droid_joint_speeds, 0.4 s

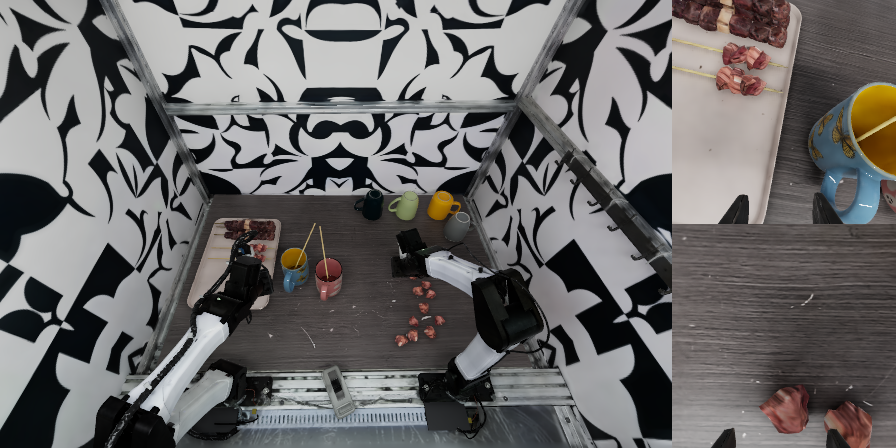R joints 19 96 56 -27 7 14, 356 -205 45, 41 2 -91, 6 -100 0, 52. L joints -18 54 36 -26 -13 -25, 282 251 140, 71 -1 -70, 14 -98 16, 39. Camera -128 41 909, 62 -2 -78, -2 -100 1

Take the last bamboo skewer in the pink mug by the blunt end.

[0.00, 0.00, 0.00, 0.00, 0.00, 0.00, 0.45, -0.34, 0.02, -0.10, 0.10, 0.08, 0.40, 0.58]
